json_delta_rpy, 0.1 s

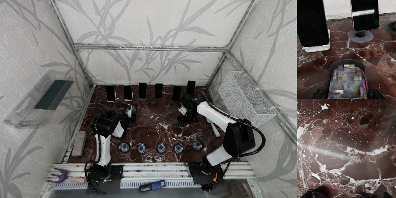R 261 -213 96, 2 2 -100, 23 -97 -1, 84. L 415 167 36, 92 -26 -29, -27 -96 0, 63. Camera -122 76 854, 63 -5 -78, -4 -100 3

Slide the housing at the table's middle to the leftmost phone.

{"right": {"position": {"x": -5.6, "y": -6.7, "z": -0.9}, "rotation": {"roll": -0.1, "pitch": -0.2, "yaw": 3.0}, "grip": 0.89}, "left": {"position": {"x": 3.5, "y": 13.6, "z": 0.3}, "rotation": {"roll": 0.2, "pitch": -0.2, "yaw": 2.1}, "grip": 0.63}}
